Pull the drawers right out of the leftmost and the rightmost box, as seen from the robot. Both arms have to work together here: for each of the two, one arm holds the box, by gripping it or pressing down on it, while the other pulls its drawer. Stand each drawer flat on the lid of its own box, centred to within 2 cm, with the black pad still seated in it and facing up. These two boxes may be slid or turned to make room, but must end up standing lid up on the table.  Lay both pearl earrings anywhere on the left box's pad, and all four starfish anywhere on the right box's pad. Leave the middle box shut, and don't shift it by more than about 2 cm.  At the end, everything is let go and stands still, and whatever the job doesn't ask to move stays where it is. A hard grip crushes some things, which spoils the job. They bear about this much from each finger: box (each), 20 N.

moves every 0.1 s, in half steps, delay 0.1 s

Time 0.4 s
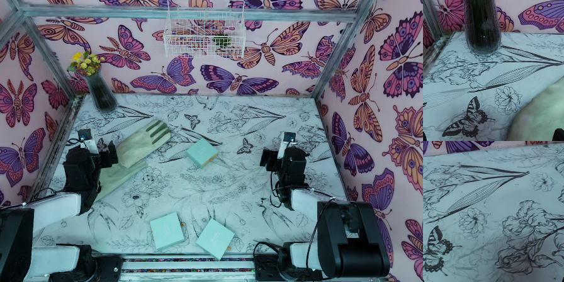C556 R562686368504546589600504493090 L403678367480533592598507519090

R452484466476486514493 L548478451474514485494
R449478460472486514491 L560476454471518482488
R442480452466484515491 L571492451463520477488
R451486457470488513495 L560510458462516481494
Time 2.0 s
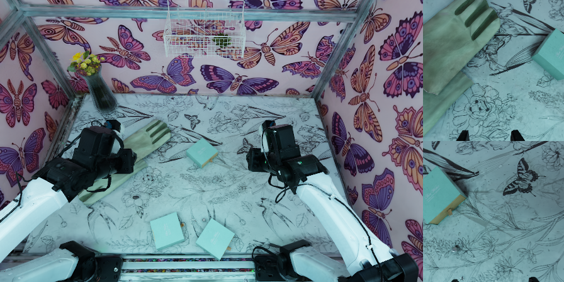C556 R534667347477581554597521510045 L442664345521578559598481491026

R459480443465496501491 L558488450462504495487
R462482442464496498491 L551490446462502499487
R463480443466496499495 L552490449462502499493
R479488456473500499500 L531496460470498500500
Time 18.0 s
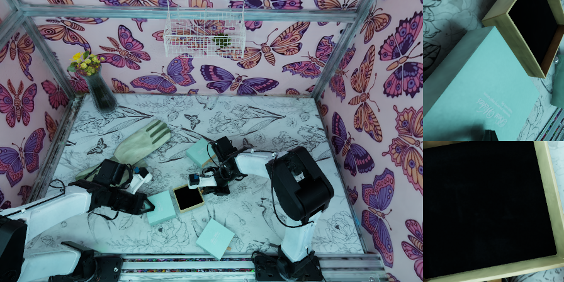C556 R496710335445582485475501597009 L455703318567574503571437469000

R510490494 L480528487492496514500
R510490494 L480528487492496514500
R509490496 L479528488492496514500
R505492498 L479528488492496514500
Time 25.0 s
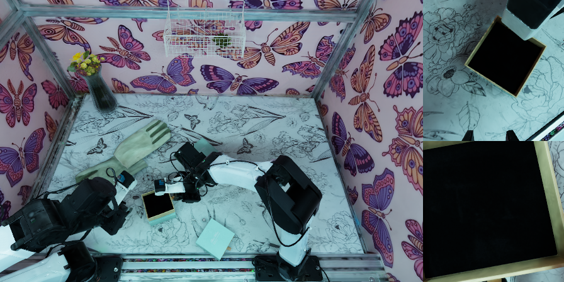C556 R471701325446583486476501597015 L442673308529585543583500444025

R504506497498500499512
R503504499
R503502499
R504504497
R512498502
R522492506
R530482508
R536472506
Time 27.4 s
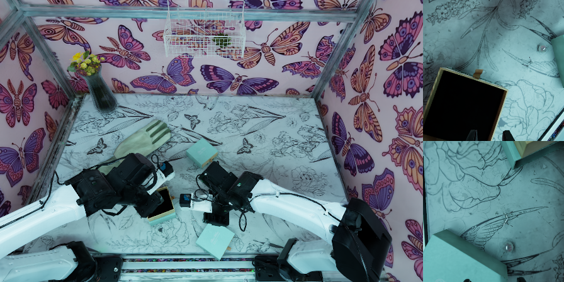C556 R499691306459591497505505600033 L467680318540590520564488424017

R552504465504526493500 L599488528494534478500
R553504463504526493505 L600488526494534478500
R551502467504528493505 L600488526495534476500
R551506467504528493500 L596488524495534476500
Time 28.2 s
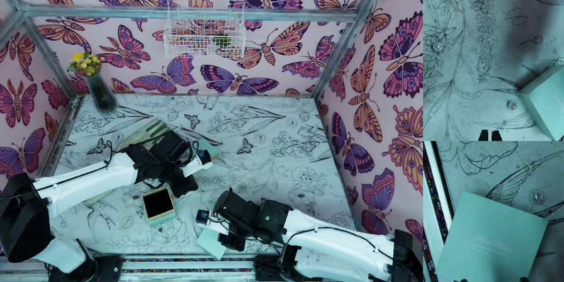C556 R511691293460591508524502597037 L494682329556583499538473411005

R552508472505530498505 L593496518493532475500
R550510476504530497500 L589498513493530475500
R542508487504526497500 L568496506495524481500
R538508494504524497500 L554502494494518485495
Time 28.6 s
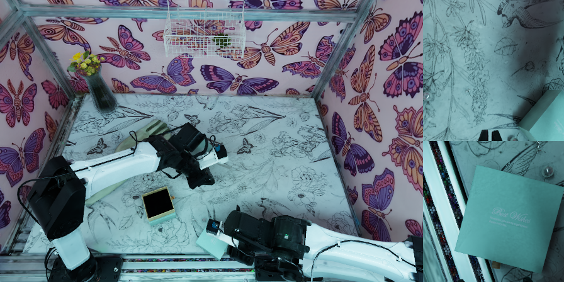C556 R516691287458590512532502595041 L506684334562578490525468408005

R534510496504522497500 L546506487495516488495
R532508495505520498500 L545512486497512489500
R529506498504518500500 L542516487496510491500
R525504500505516498500 L538512485498510492500
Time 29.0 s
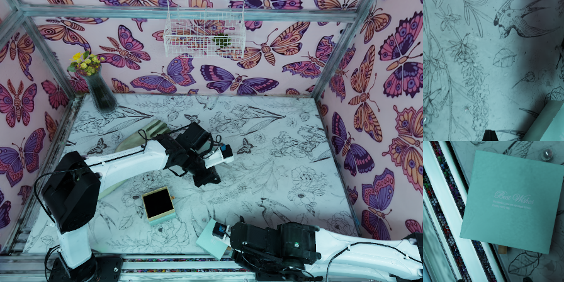C556 R519692284458590514537502593041 L510687334564576488521467408000

R522504506505516498500 L535508487498508492500
R520504505505514498500 L532506488497508494500
R519504506506514501500 L531504490495508493500
R519504506506512501500 L532504488495508493500
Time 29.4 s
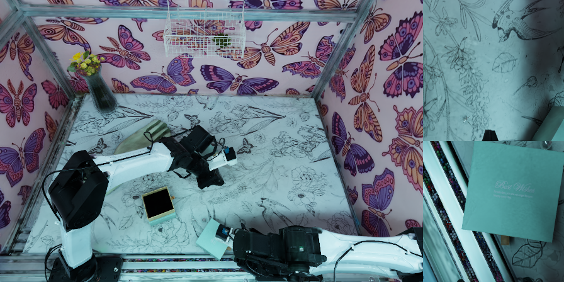C556 R521692282459590516540503591041 L513689334564575487519467407000

R519504506506512501500 L528504486495508493500
R516502509507510499500 L525500484497506494500
R512502511507508499500 L522496485496506495500
R510502515507508499500 L519496486496506495500
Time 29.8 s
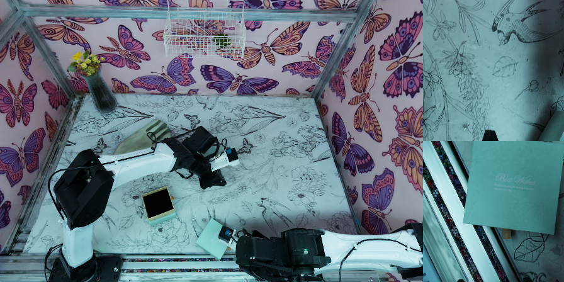C556 R522692282459590517542503591041 L515690334565575486518467407000

R508502514507506499500 L517496486496504495500
R508502514507506499500 L515498485495504497500
R506502510504504500500 L513498485495504497500
R505500507 L512498486495504497500
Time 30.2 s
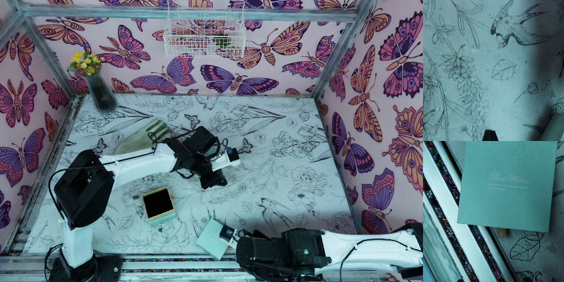C556 R523692283459589519544501590041 L516690334566574485517467407000

R503500504 L508498491
L504498497
hold
hold
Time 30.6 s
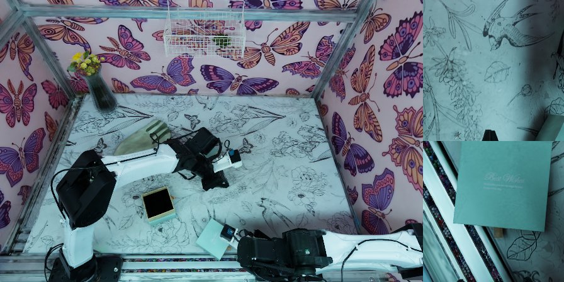C556 R523692283459589520544500590041 L517690333566573483515465407000

hold
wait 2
R497516501
R494532503
R487552507500500500500
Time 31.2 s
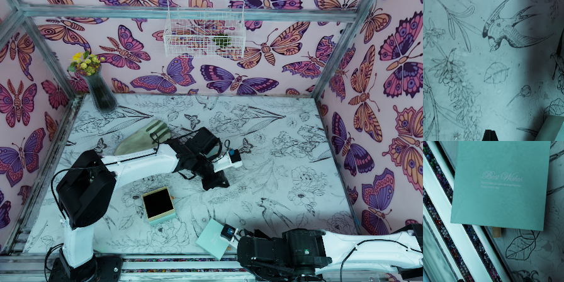C556 R524695284461590520546499589041 L517690333566573483515465408000

R478552506
R476536502501498507500
R469526501499496511500
R467520502499496511500
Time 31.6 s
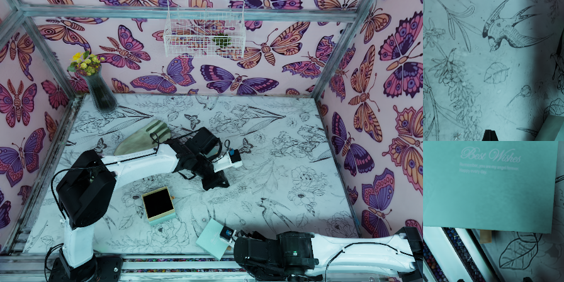C556 R524704285464591522547498588041 L517690333566573483515465408000

R471522502500498509500
R475518500498496508500
R471510502499496511500
R469506503500496509500
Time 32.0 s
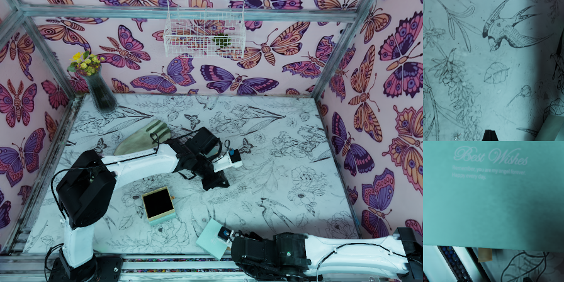C556 R523708286463590522548498588041 L517690333566573483515465408000

R469506503498496508500
R475502500499496506500
R474500501498496508500
R471498502498494508500
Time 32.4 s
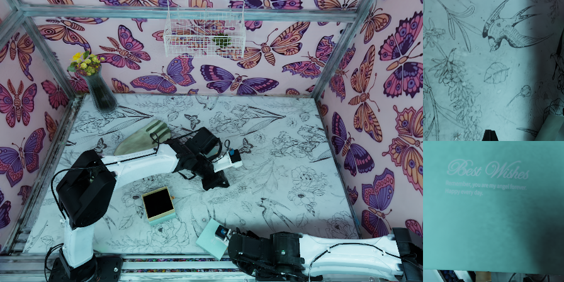C556 R521709287462590522548498588041 L517690333566573483515465408000

R474500501499496506500
R478498499497494505500
R481496496499494506500
R484494496499496506500
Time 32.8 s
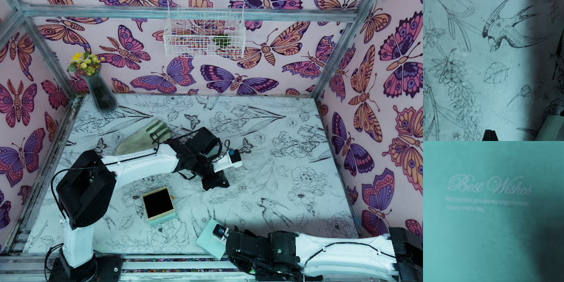C556 R519710288462590522547498588041 L517690333566573483515465408000

R487496495499496506500
R489496496
R490496497
R493498496
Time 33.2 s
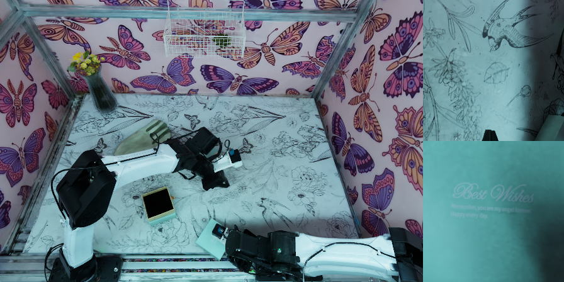C556 R518709288460589522547499588041 L517690333566573483515465408000

R495498497
hold
hold
hold
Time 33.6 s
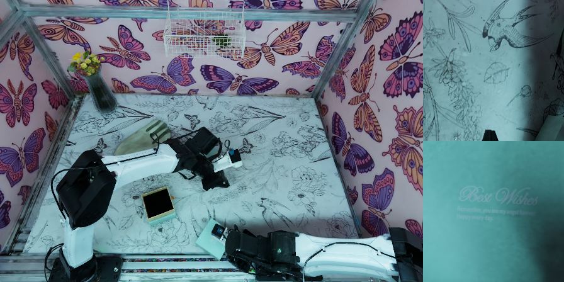C556 R518709288460589521547500589041 L517690333566573483515465408000

R500500500500500500467
R500500500500500500467
R501500498501500498482
hold
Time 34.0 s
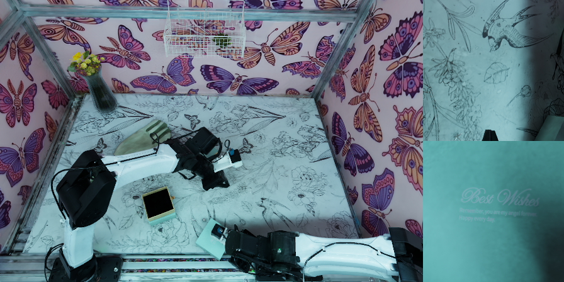C556 R517709288459589521546500589009 L517690333566573483515465408000

hold
hold
R514496517
R525488530
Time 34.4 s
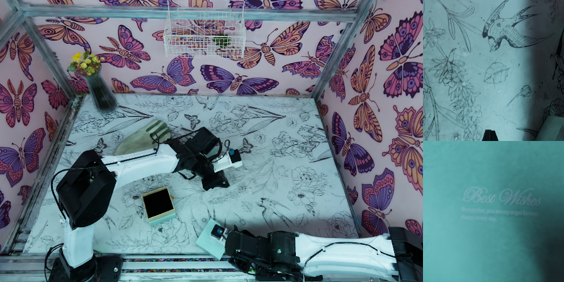C556 R517709287459589521546500589009 L517690333566573483515465408000

R534490542
R538494539499494497500
R534498533499488497500
R533502530497486496500
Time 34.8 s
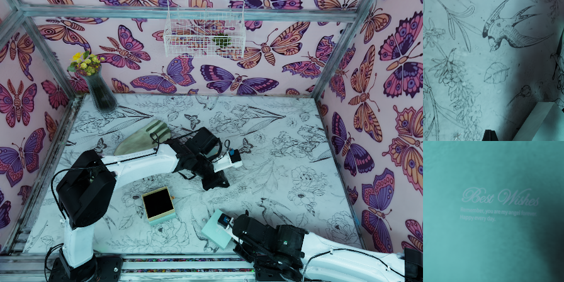C556 R523708297461589525552499585009 L517690333566573483515465408000

R530500528498484499500
R526498528497482501500
R524496527499480502500
R520494530498480503500
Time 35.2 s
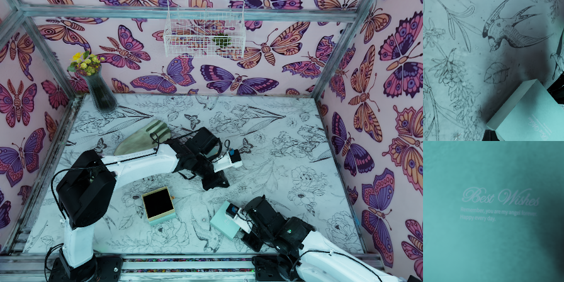C556 R530709303463590523553500585009 L517690333566573483515465408000

R519490536503482504500
R519488540504484505500
R518488542504484505500
R520488546506486506500
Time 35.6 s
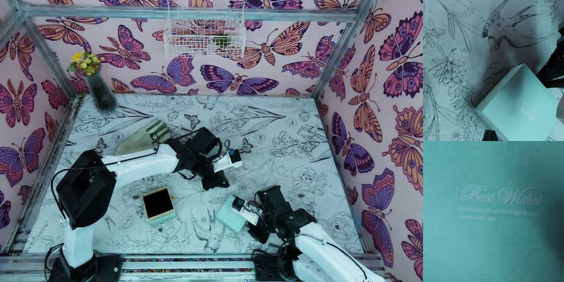C556 R535709308463591521551502586009 L517690333566573483515465408000

R521488548507486504500
R523488549507488504500
R523488549507488504500 L514510503
R524486552507490504500 L532520509
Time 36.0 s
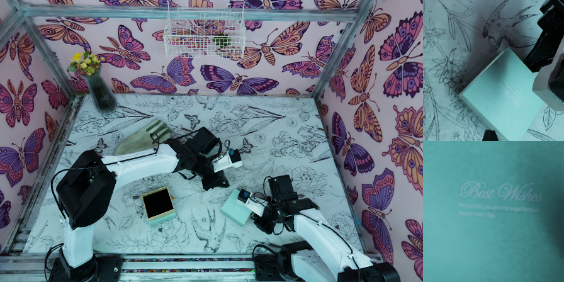C556 R540709315462591519550503587009 L517690333566573483515465408000

R525488553509490505500 L548530513
R526488551508492502500 L558534512
R518496538508492502500 L551532508
R508502523508494502500 L543530506
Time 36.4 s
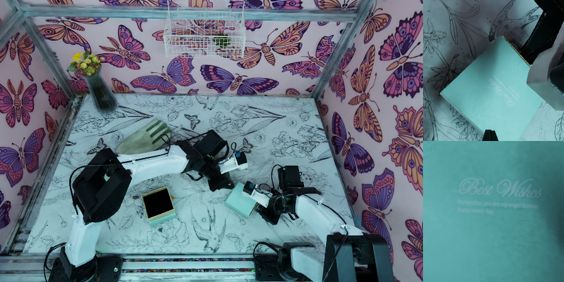C556 R544710321461591518548503588009 L523698334564574482516464408000

R500502512505494503500 L530524503505498496500
R502500508 L525520505506498494500
R503500504502498501508 L513520505504498497500
R503500504502500501508 L503524502502498501500
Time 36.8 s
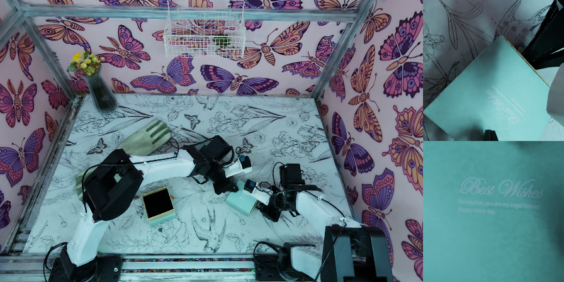C556 R544710323460590519546501589011 L526702334565574483516465408000

R501500503502500501506 L497528498500498504500
L495526497
L491532495498498508500
R500500496 L488538493497498510500
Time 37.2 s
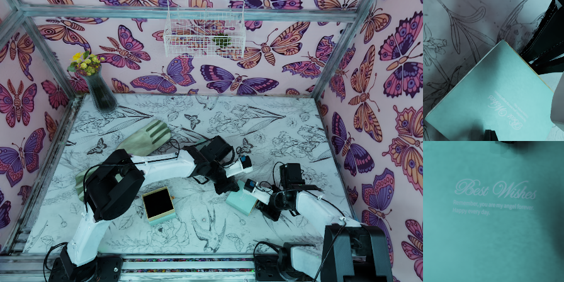C556 R544710323461590520546500589016 L527702334565574483516465408000

R500500496 L486542492497498510500
R498500495 L483548490496498511500
R498500495 L481554489495498513500
R498500495 L479554488494498515500
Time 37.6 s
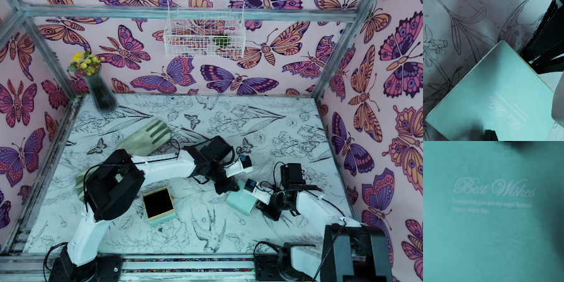C556 R544710323460590520546500589016 L527702334566574483516465408000

R497500496 L479554488495498513500
R497500496 L479554488495498513500
L479554488495498513500
L479554488494498515500
L479552488494498515500
L479552488494498515500
L479552488494498515500
L479552488494498515500
R500500500500500500492 L479554488494498515500
R500500500500500500492 L479552488494498515500
L479552488494498515500
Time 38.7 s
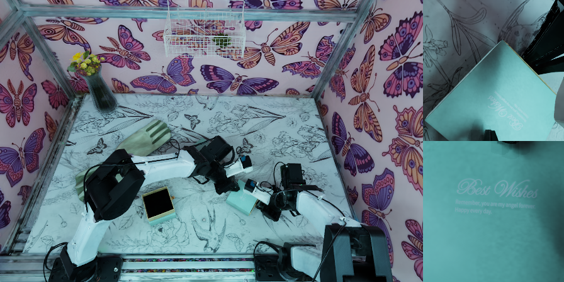C556 R544710323460589519546501589009 L527702334566574484516465408000

L479552488494498515500
L479554488494498515500
L479554488494498515500
R513500493 L479552488494498515500
R525500484497502496500 L479552488494498515500
R539500476498500495500 L479554488494498515500
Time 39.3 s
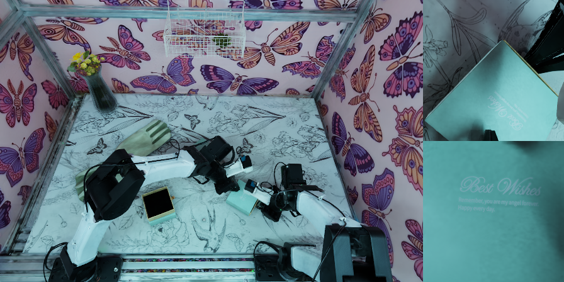C556 R545710322460589520546501589009 L527702335566574484516465408000

R547500469498498492500 L477554487494498515500
R552502465497496494500 L477554487494498515500
R553502463497494494500 L477554487494498515500
R552502460497494496500 L477554485494498515500
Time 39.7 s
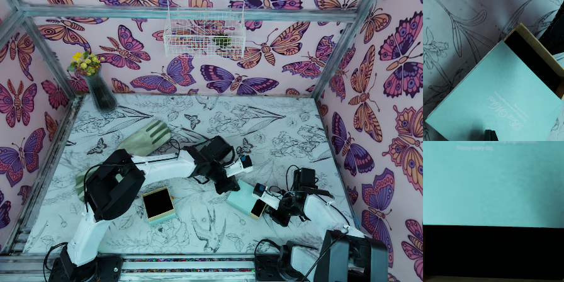C556 R553709318462590520549502587009 L527702335566573484516465408000

R552500460499492497500 L477554485493498517500
R547500462501490498500 L475552484493500517500
R537498466503488499500 L475552484493500517500
R529498473502488501500 L475552484493498517500
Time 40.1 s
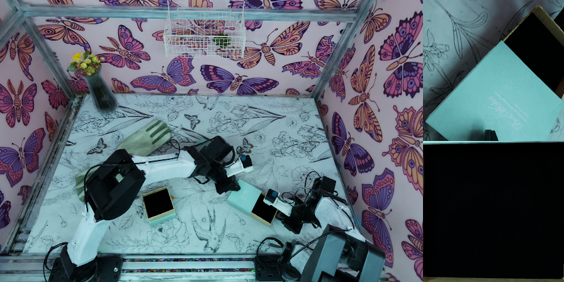C556 R562710313463590521550501587009 L528702335567573484516465408000

R517498482500488500500 L475552484493498517500
R512498484499490502500 L475552484493498517500
R512496486499492502500 L475552484493500517500
R516496484498494503500 L475552484493500517500
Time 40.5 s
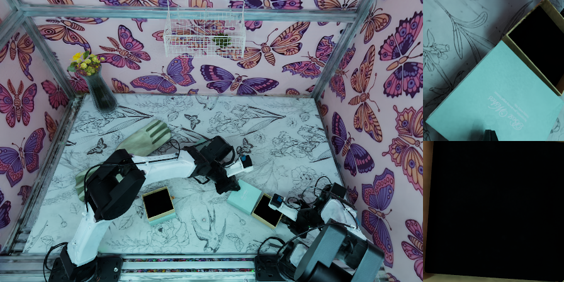C556 R565710311462590521548500588009 L528702335567573484516465408000

R515494485498494503500 L475552484493498517500
R515494485499494502500 L475552484493498517500
R513494485499494502500 L475552484493498517500
R510494487497494501500 L475552484493498517500
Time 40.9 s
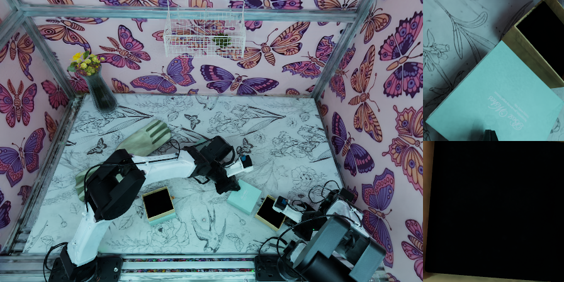C556 R567710309461589523548499588009 L528702335567573484516465408000

R506494490496494503500 L475552484493500517500
R502494492495494502500 L475552484493500517500
R501494494495496502500 L475552484493498517500
R501494494 L475552484493498517500
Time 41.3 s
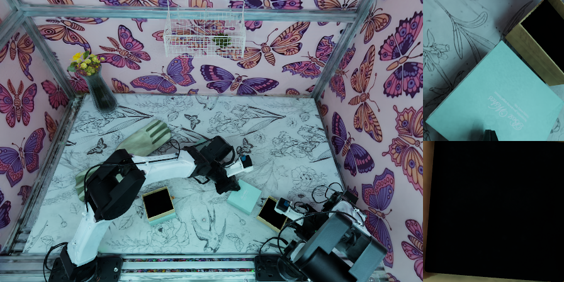C556 R568710309460589522547499588009 L528702335567573484516465408000

R501494494 L475552484493498517500
R498496495 L475552484493498517500
R498498495 L475552484493498517500
R497500496 L475552484493500517500
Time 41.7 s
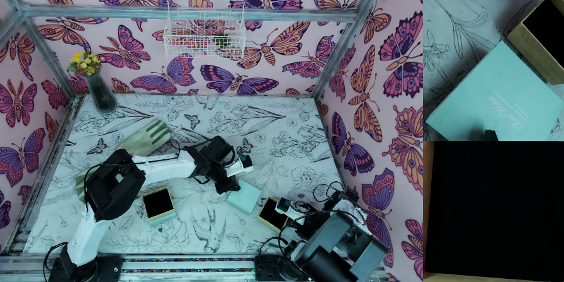C556 R568709308460589520546500589009 L528702335567573484516465408000

L475552484493500517500
L475552484493498517500
L475552484493498517500
L475552484493498517500
R502488501 L480536487493500512500
R503478499 L488520489495500509500
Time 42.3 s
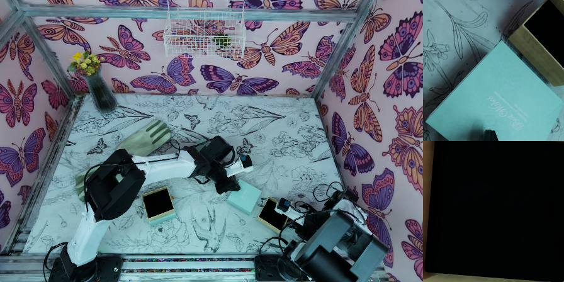C556 R568709308459589519546501589009 L528702335567573484516465408000

R503468499 L493504492498502503500
R499462497 L499488493498502499500
R496456495 L490468497
R492452493 L482446499
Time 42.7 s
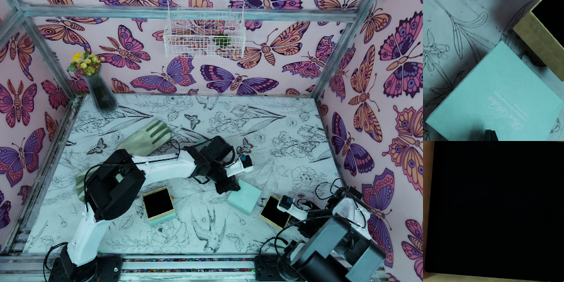C556 R569704309461590521546500589009 L528702335566573484516465408000

R480460503 L465430506499496511514
R467468509496498500500 L454414509499492518507
R453480519 L450416520502484524506
R448486528494502499500 L449426529507480529500
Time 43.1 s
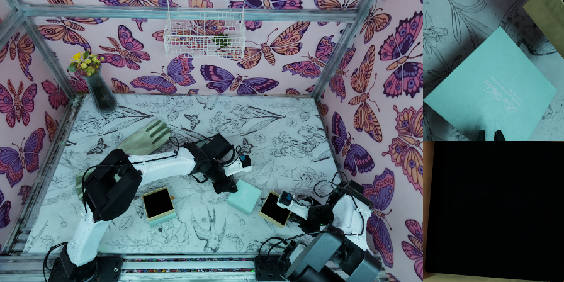C556 R566698310461590519541499591009 L523699335559579483523464409006

R447492537496508500500 L449444529507478532506
R451496546498512499500 L449458526506476535505
R455498555504514497500 L450470524506476538507
R455498560505514498500 L450478524506474538505
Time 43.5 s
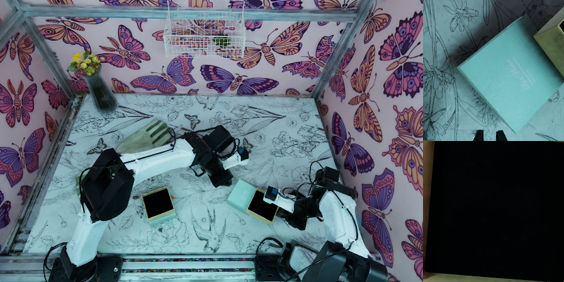C556 R556697313460591513538504592009 L517694339545589492537473411013

R456498562509514500500 L451494523506476542507
R458500563508514502500 L447510521503476543505
R474498554511514501500 L458508513502482533500
R481500551511512501500 L456508510504482534505
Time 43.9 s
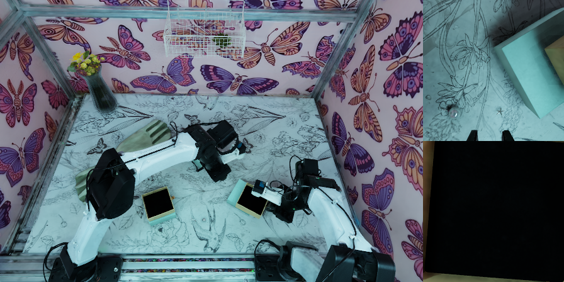C556 R548698318460591512539505592009 L511696344528596499551484416020

R484502546512510502500 L459502512506484533505
R486502538511506501500 L473494512507488525500
R490502534511504501500 L477502508505490519500
R494502527511504501500 L480506503503492515500
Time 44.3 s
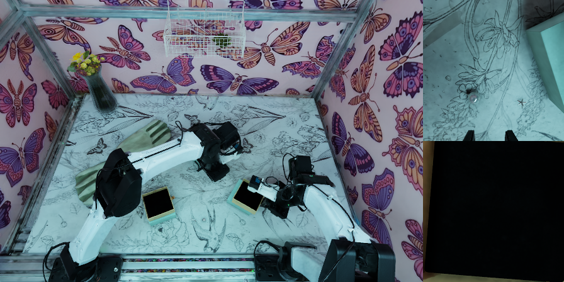C556 R546699321460590514542504591009 L507698345515599502558493419024

R494502524509504500500 L486508504505494512500
R494504519509502500500 L493506505504496509500
R495506518508502502500 L495502504505496507500
R496506516508502502500 L497502505504496505500
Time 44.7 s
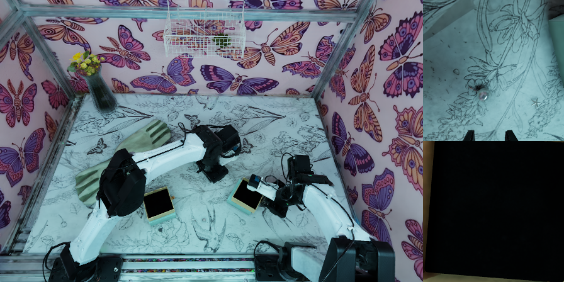C556 R546699322460590515542504591009 L505702346509600503560497420024

R494508515506502501500 L499500506504496505500
R493508512506502501500 L499498506505496503500
R494508510506502501500 L500494504
R495506509 L503488504
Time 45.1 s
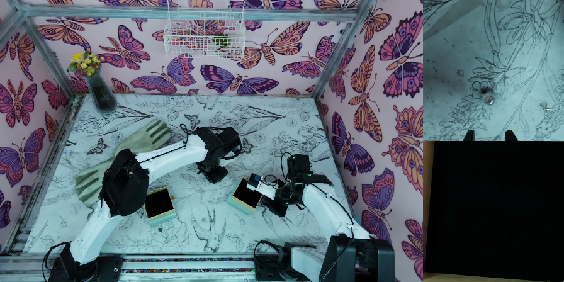C556 R546700323460590516542503590009 L504703347506600504561500421024

R495506509 L502488501
R495504509 L503488499
R495504509 L503488499
R498502508 L503488499
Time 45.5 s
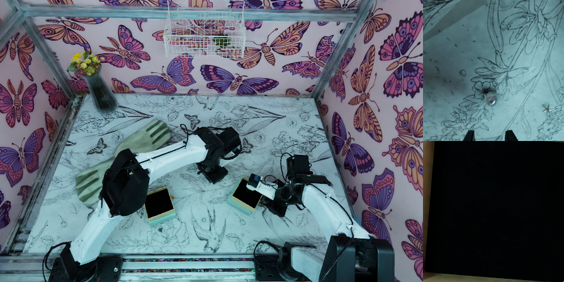C556 R546700323460590516543503590009 L504703347506600505561500421024

R498500508 L502488501
R499498506 L503488502
L503488504
L503488504
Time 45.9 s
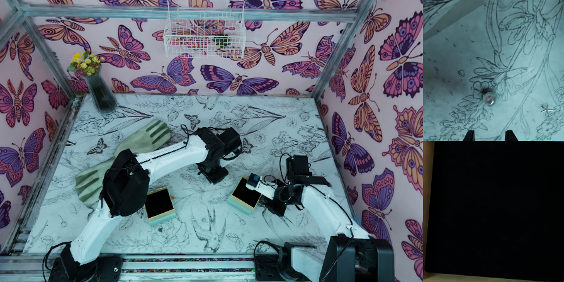C556 R546700324460590519543501590009 L504703347506600505562501421024

L502490501
L502492501
L502492501
L500492500
L500494500
L500494500
L500494500
L500494500
L500494500
L500494500
L500496500
L500496500
hold
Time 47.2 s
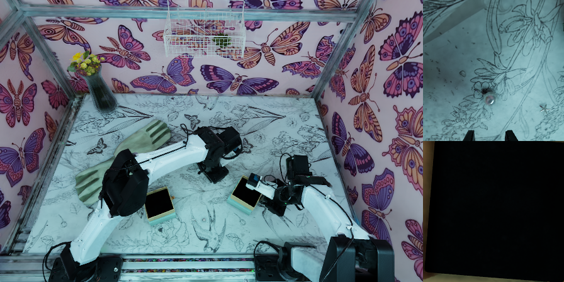C556 R546700324460590519543501590009 L505702347506600506562501421024

hold
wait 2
R500504500
R500508500
R500508500
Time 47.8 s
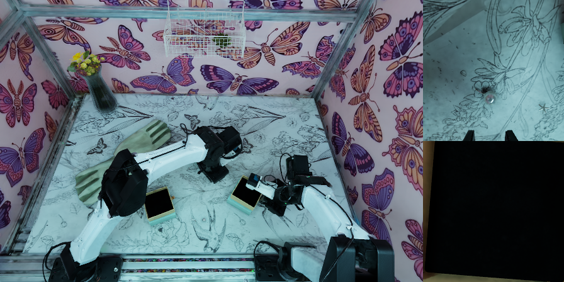C556 R545701324460590518543501590009 L505702347507600506562501421024

R500506500 L498504499
R499504502500500500518 L498504499
R499504502500500500518
R500504500500500500512
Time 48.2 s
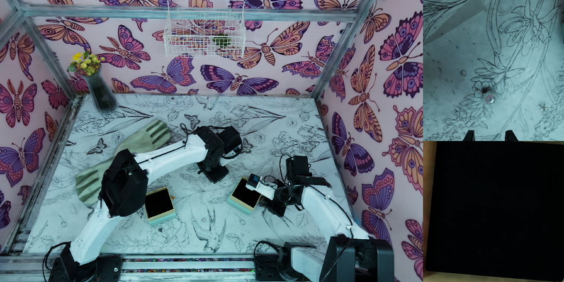C556 R545701324460590519543501590026 L505702347507600506562501421024

R500504500
R500504500
hold
R514494492 L500508500499492502500
